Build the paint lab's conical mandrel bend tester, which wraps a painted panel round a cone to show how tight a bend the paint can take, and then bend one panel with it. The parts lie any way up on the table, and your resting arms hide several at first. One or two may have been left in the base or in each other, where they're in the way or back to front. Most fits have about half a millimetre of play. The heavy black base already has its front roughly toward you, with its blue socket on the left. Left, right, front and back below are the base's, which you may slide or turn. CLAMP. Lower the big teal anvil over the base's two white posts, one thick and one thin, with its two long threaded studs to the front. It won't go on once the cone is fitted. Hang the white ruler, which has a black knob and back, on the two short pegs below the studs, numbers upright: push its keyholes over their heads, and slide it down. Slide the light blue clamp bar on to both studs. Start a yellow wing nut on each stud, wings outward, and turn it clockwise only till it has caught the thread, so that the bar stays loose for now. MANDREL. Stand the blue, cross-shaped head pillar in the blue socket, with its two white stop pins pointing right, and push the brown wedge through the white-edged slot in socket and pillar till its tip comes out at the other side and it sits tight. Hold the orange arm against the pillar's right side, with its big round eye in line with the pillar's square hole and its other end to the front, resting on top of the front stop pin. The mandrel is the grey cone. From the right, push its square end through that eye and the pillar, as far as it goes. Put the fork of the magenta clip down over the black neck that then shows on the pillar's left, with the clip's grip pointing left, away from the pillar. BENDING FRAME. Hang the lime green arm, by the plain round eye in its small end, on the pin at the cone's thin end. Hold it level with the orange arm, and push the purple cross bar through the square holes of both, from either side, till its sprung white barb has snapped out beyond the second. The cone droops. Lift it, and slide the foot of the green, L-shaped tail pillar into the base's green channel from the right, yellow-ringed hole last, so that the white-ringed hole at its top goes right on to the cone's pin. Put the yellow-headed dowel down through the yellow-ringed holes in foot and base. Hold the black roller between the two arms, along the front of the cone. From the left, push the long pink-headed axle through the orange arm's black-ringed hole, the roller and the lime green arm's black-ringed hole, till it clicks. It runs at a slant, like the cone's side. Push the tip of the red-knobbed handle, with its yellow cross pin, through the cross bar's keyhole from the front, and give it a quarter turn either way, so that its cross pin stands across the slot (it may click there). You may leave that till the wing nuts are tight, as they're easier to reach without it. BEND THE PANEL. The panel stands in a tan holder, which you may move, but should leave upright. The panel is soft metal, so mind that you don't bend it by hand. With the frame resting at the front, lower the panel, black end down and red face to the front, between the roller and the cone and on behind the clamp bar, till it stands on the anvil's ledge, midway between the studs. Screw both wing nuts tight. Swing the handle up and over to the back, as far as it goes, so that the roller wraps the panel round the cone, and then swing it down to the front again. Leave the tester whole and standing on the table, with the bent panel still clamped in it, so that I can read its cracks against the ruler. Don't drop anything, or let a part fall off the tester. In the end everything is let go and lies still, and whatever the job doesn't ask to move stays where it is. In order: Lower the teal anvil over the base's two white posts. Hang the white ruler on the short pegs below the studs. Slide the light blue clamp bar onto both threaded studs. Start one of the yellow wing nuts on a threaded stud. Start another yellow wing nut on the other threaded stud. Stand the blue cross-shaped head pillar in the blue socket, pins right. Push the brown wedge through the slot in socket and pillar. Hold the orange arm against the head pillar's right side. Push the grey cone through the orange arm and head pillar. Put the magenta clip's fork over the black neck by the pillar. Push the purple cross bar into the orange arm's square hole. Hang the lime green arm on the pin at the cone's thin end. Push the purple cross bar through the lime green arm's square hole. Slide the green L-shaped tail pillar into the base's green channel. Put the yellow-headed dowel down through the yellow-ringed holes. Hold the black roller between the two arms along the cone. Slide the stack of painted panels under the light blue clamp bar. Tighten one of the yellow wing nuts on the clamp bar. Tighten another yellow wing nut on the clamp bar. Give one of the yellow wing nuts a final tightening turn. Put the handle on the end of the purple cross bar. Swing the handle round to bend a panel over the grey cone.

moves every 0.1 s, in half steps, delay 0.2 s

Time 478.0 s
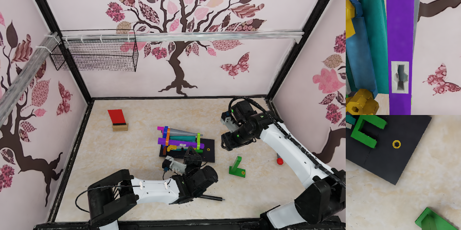C551 R561678357484596524593506537056 L515684352498524597508403525028

R521464461517436518500
R521468461515438521500
R521468461516440524500
R522464464520446529500
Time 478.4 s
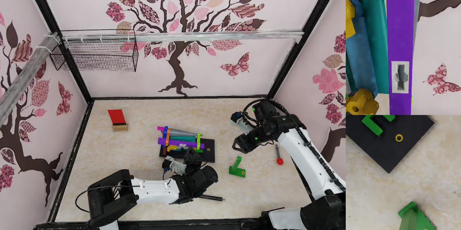C551 R569673354472592528581507558056 L515684352498524597508403525028

R519456465525448532500
R514460469530452535500
R509466473534452537500
R503500480535452538500
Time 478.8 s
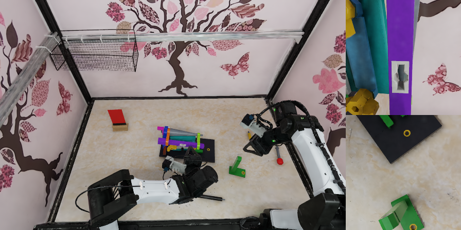C551 R578671352458587527567510573056 L515684352498524597508403525028

R498534487533450539500
R489564487528452538500
R486570492531456538500
R484558495533464534500
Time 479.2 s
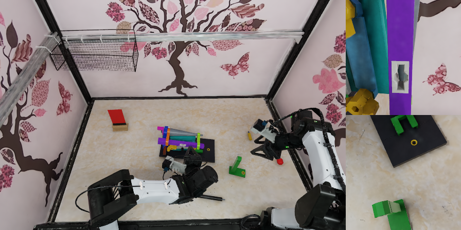C551 R583674350442577528552507585056 L515684352498524597508403525028

R484548492532474531500
R485538491527482528500
R483532485521488527500
R484524488518492525500
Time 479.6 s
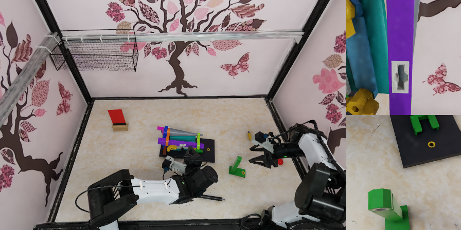C551 R584688349429567524536505593056 L515684352498524597508403525028

R486516489514494523500
R486506492511498521500
R486502492508500521500
R487500490505502519500
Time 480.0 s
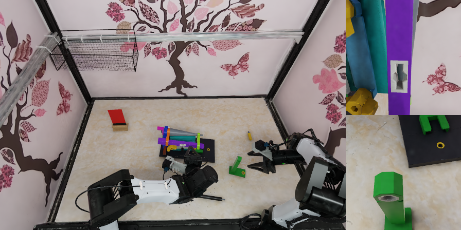C551 R584695347424561524531501595056 L515684352498524597507403524028

R488502488502502520500
R488502488502502520500
R487502487502502520500
R487500487502502520500
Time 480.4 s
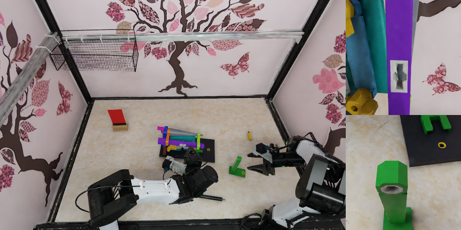C551 R584697346423558525530498596056 L515684352498524597507403524028

R487494490500504519500
R486488492498504518500
R485486493498504518500
R485484493497504517500
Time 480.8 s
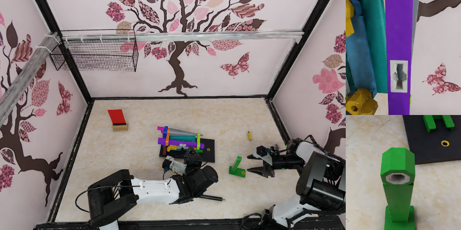C551 R584700345421557525529498596056 L515684352498524597507403524028

R485486493497504517500
R485484493497504517500
R486486492496504514500
R489488491495504511500
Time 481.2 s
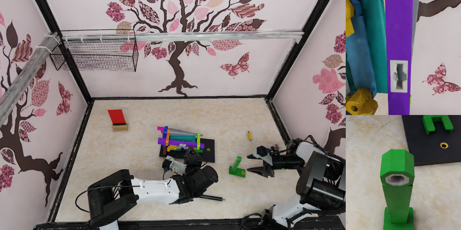C551 R584699346421555526529497596056 L515684352498524597507403524028

R493492493496502507500
R498494496
R498498499
hold
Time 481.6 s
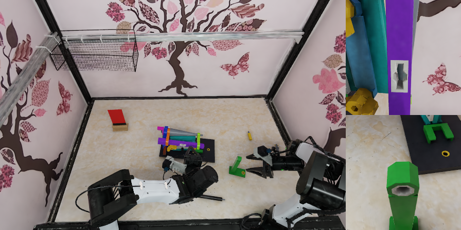C551 R582698345418551526531500595056 L515684352498524597507403525028

hold
hold
R484504514500504500500
R469508528500506500500
R472506527501506498500
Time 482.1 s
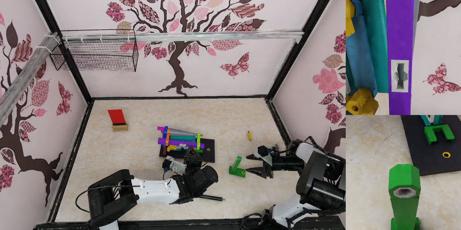C551 R582698345418550526531501595056 L515684352498524597507403525028

R471510524505504499500
R475514522505502499500
R472518516505500499500
R478512517507500497500
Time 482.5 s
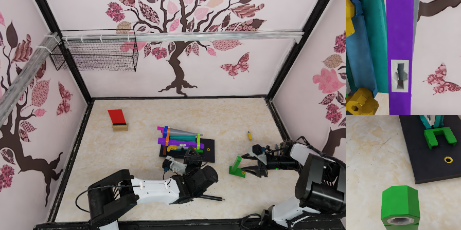C551 R577700346418551526532503595056 L515684352498524597507403525028

R485508517508500498500
R488506516508500498500
R486508515508498498500
R484508511508498498500
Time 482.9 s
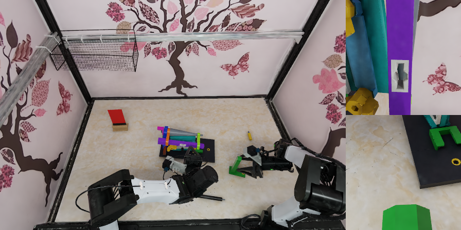C551 R573702346418551525531504595056 L515684352498524597507403525028

R488506512508500498500
R488508512508500498500
R489508514508500498500
R492504514508500498500
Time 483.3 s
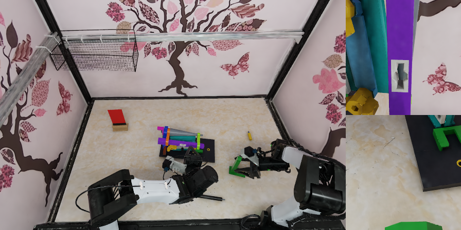C551 R571704346417551524530504595056 L515684352498525597507403525028

R496500514508500498500
R499498513508502498500
R500498512507500500500
R498496511507500500500
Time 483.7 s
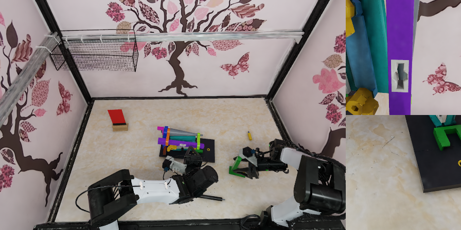C551 R570705347418551524530503595056 L515684352498525597507403525028

R498496511507500500500
R498496511507500500500
R499496506
R500496504
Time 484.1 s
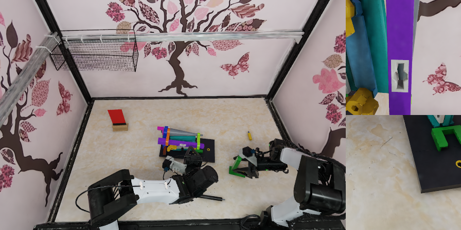C551 R570705347418551525530502595056 L515684352498525597507403525028

hold
hold
R498500499500500500460
R498500499500500500460
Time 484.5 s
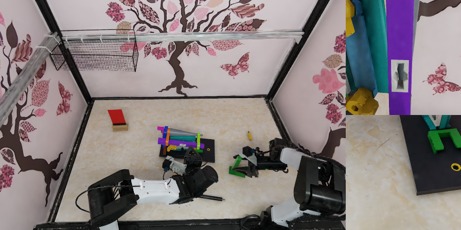C551 R570705348418551526530500595056 L515684352498525597508403525028

R499502497500500500463
R501502498500500500480
R500500500500500500481
R500500500500500500481
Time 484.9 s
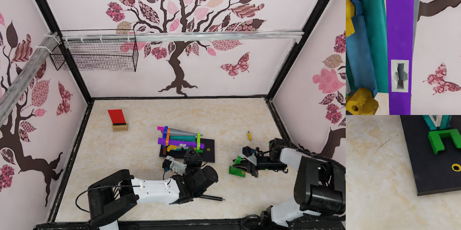C551 R570705348418551526530500595020 L515684352498525597508403525028

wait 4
R502478501496502500490 L501498505495510511500
R502458501492502502490 L504494509489520522500
R497442520490504501490 L502480508491530527500
R496434542489506498490 L496460507491536527500
R482450560489504498490 L489444503495536523523
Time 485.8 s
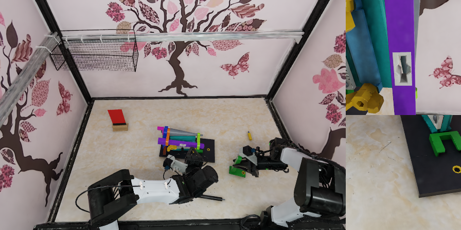C551 R570702348418551526531501595020 L517685352502528596516405527028

R472466569488502497490 L483448497497536524523
R466482578488502497490 L483462494499536525513
R480496563489504495490 L484484495498526522500
R475502564497500493490 L480482495500522516500
